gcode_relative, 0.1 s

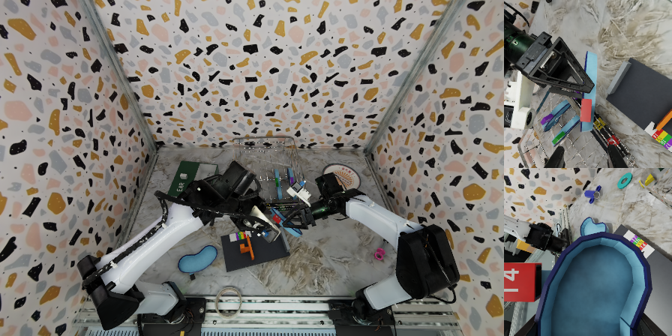R 239 -60 178, -18 91 -37, 66 -17 -73, 69. L 199 22 284, 16 -64 -75, -59 55 -60, 32. Camera -110 67 870, 64 -1 -77, 1 -100 2

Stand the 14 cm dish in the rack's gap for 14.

T1 G91 G1 X-0.6 Y-0.3 Z-0.2 A0.1 B0.1 C0.1 S54.7
T2 G91 G1 X4.4 Y-0.4 Z0.8 A0.1 B0.0 C1.0 S31.3
